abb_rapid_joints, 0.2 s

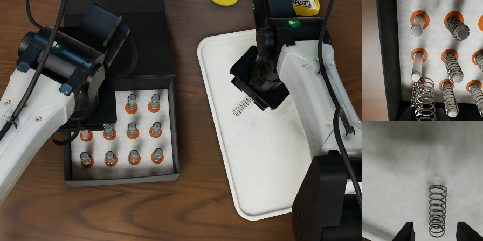R joints 5 126 100 -64 0 47, 420 -217 54, 0 0 -100, -68 -73 0, 29. L joints -28 114 102 -78 1 -32, 341 76 140, 1 0 -100, 9 -100 0, 14. Camera 158 1 872, 24 -10 -96, 0 -99 11
T_ROB_R: MoveAbsJ [4.9,125.5,99.8,-64.2,-0.5,47.3], vmax, fine, tool0;
T_ROB_R: g_MoveTo 29.3;
T_ROB_L: MoveAbsJ [-27.6,113.8,101.9,-77.8,0.5,-31.8], vmax, fine, tool0;
T_ROB_L: g_MoveTo 14.0;

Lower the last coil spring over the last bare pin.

T_ROB_R: MoveAbsJ [4.6,127.9,96.8,-59.7,-0.5,47.2], vmax, fine, tool0;
T_ROB_R: g_MoveTo 29.5;
T_ROB_L: MoveAbsJ [-27.3,113.2,100.5,-76.9,0.5,-31.5], vmax, fine, tool0;
T_ROB_L: g_MoveTo 0.0;
